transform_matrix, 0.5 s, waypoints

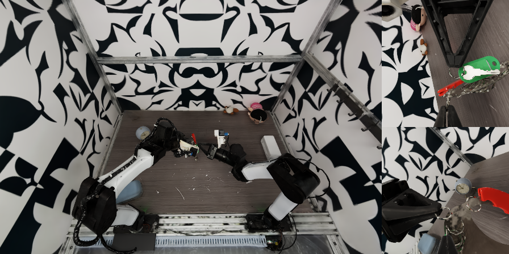R 318 6 196, 49 87 -1, 56 -32 -76, 1. L 337 69 212, 53 -64 -56, -55 24 -80, 1. Camera -116 62 885, 62 -1 -78, -1 -100 1
right matrix: 0.665 0.562 0.491 0.318 -0.370 -0.323 0.871 0.006 0.649 -0.761 -0.007 0.196; gripper: 0.001
left matrix: -0.647 -0.549 0.529 0.337 -0.729 0.243 -0.640 0.069 0.223 -0.799 -0.558 0.212; gripper: 0.001

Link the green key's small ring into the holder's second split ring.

right matrix: 0.659 0.572 0.488 0.325 -0.373 -0.316 0.873 0.014 0.653 -0.757 0.005 0.199; gripper: 0.000
left matrix: -0.647 -0.548 0.531 0.337 -0.730 0.242 -0.639 0.069 0.222 -0.801 -0.556 0.212; gripper: 0.000
